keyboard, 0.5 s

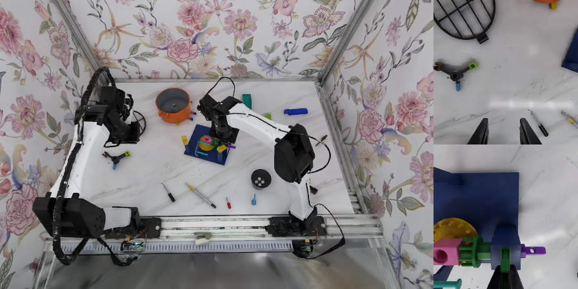R 34 791 479, 6 98 19, 95 0 -31, 7. L -297 692 424, -1 95 31, 100 1 2, 31. Camera 903, 0 87 50, 100 0 0

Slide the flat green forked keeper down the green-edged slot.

R> d1 z15 L> x1
